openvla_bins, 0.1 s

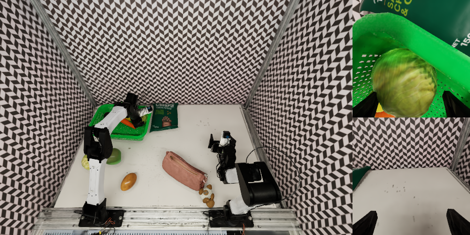R 249 108 899, 5 -66 75, 100 4 -3, 93. L -247 8 1053, 10 24 96, 43 86 -26, 89. Camera 890, -1 -64 -77

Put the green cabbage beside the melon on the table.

128 128 128 128 128 128 255 128 129 131 128 128 128 244
